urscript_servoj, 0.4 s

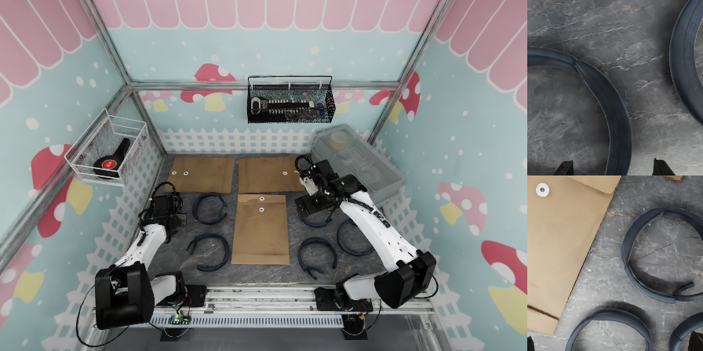R joints 25 79 81 -70 1 0, 273 -174 220, 34 15 -93, 43 -90 1, 93. L joints 9 66 33 -25 -5 10, 271 366 70, 50 18 -85, 8 -98 -16, 48. Camera -151 -6 914, 63 1 -78, 2 -100 1
servoj([0.4446, 1.3834, 1.4183, -1.2172, 0.0133, 0.0020]) # right
rq_move(0) # right
servoj([0.1624, 1.1504, 0.5826, -0.4394, -0.0846, 0.1747]) # left
rq_move(123) # left

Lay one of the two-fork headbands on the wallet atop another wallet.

servoj([0.1508, 1.2629, 0.5002, -0.2163, -0.1095, 0.1486]) # left
rq_move(126) # left
